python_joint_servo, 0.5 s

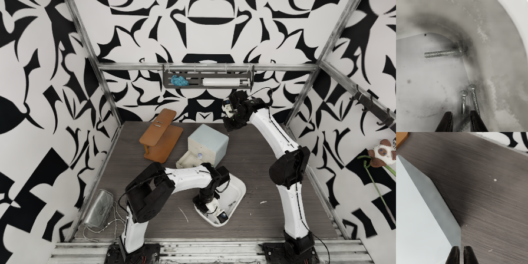R joints 23 130 141 -71 0 0, 499 -101 212, 44 17 -88, 37 -93 1, 3. L joints -56 111 75 -58 9 88, 162 21 29, -19 -1 -98, -59 80 10, 15. Camera -120 75 820, 69 -2 -72, -1 -100 2
right.servo_j([0.404, 2.273, 2.454, -1.246, 0.003, 0.004])
right.gripper.move(0.003)
left.servo_j([-0.976, 1.944, 1.310, -1.017, 0.162, 1.544])
left.gripper.move(0.015)

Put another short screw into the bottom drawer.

left.servo_j([-0.981, 1.961, 1.293, -0.989, 0.171, 1.532])
left.gripper.move(0.016)
